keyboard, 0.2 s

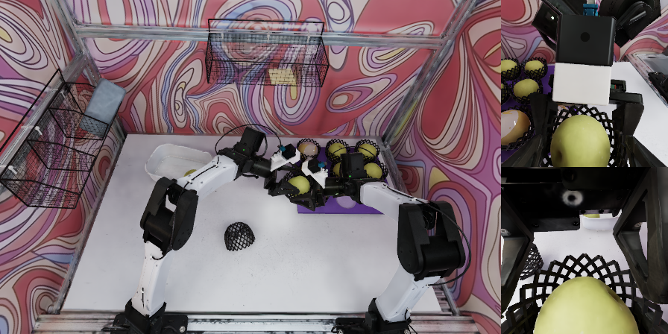R 166 737 500, -91 37 20, 23 3 97, 89. L 155 691 500, 93 33 -14, -13 -4 -99, 79. Camera 886, 2 78 62, 100 -3 0

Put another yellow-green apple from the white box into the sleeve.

R> d7 r1 s1 k1 e1 l1 x10 L> a25 r4 w4 q3 j2
